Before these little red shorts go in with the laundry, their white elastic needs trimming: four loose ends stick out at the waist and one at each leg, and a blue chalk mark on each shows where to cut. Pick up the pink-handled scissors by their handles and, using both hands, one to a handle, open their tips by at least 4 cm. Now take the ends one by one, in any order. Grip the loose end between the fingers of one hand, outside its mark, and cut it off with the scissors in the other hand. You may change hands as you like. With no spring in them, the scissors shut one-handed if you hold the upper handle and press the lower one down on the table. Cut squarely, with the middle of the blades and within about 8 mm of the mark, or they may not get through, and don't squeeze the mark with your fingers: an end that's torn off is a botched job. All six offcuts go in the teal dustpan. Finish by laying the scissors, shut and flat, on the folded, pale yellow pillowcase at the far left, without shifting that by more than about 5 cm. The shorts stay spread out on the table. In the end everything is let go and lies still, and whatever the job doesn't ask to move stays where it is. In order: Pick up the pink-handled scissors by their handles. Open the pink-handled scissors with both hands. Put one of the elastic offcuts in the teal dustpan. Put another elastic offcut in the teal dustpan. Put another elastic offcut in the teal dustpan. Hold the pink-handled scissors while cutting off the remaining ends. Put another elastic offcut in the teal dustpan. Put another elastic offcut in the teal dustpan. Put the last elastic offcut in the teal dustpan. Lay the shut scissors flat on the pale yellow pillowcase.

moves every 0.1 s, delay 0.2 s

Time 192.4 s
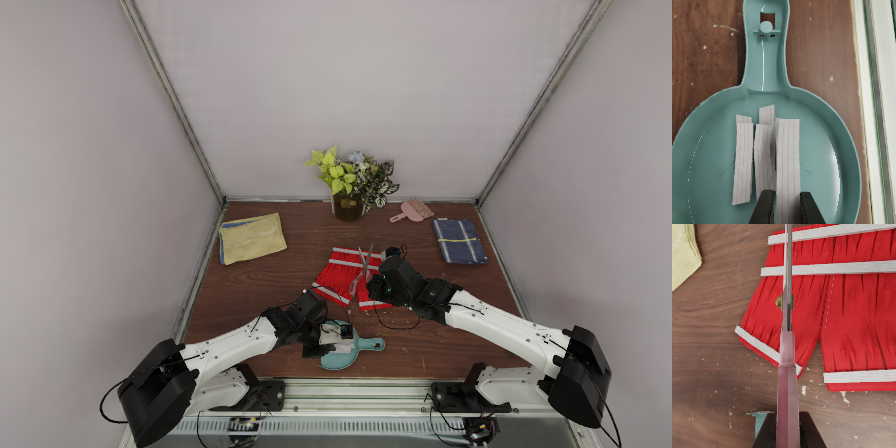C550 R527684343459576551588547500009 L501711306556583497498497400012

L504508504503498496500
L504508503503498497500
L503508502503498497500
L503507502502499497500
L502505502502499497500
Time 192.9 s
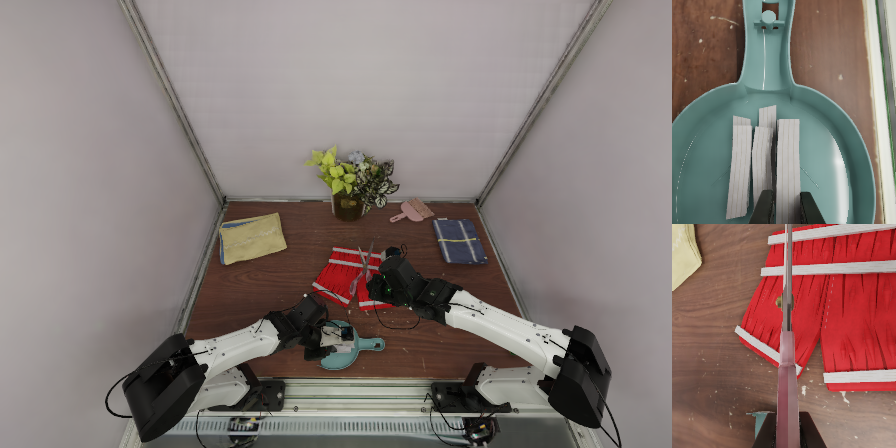C550 R527684343459576551588547500009 L501714307557582498500498400012

L502503502502499497500
L502500501502499496500
L502500501502499497500
L501500500502499497500
L501500500502499497500
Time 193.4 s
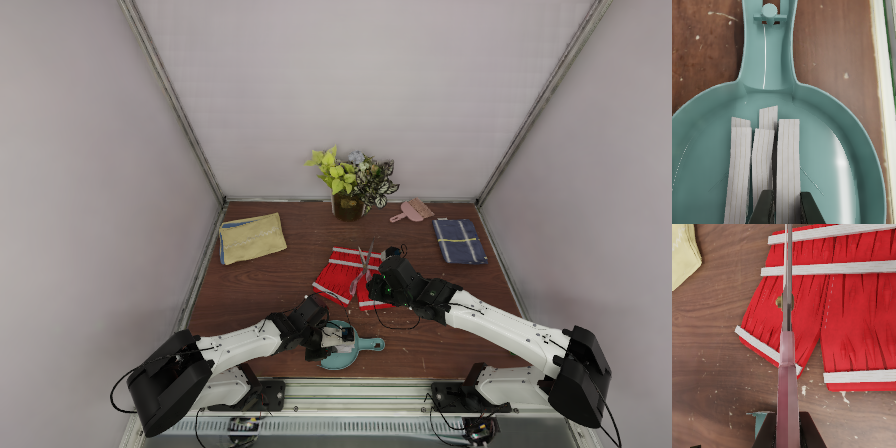C550 R527684343459576551588547500009 L502716307557582498500498400012

L501499500501499497500
L502496501
L503495502
L502497500
hold
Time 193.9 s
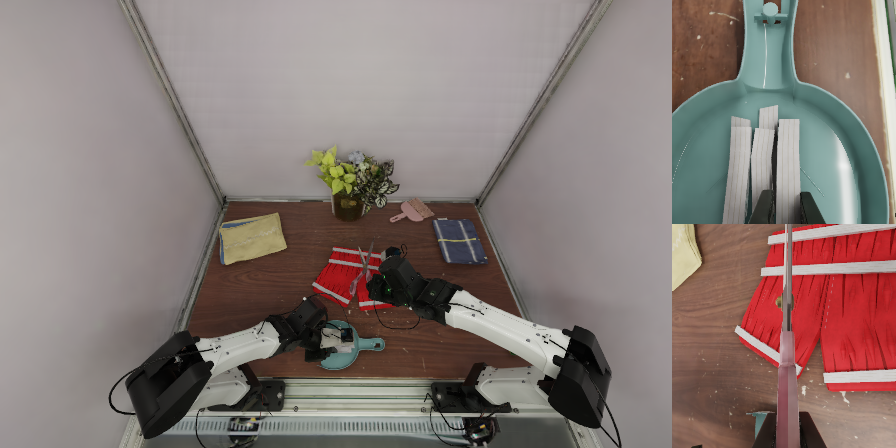C550 R527684343459576551588547500009 L502716308559580500501500400012

hold
hold
L499501499500500501512
L499501499500500501512
L499501499500500500508
